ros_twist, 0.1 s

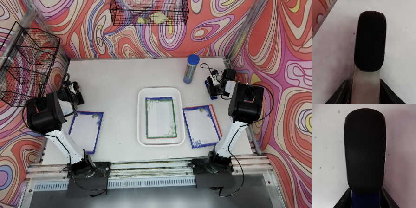R 451 -394 14, 49 8 -87, 16 -99 0, 40. L 434 453 14, 74 19 -65, 25 -97 0, 42. Camera -128 -10 900, 49 -3 -87, -3 -100 1

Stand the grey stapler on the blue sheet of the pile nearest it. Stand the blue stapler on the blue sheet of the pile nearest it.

right_twist: {linear: {x: -0.002, y: -0.003, z: 0.005}, angular: {x: 0.00, y: 0.00, z: 0.00}}
right_gripper: {position: 0.021}
left_twist: {linear: {x: 0.000, y: 0.000, z: 0.000}, angular: {x: 0.00, y: 0.00, z: 0.00}}
left_gripper: {position: 0.021}
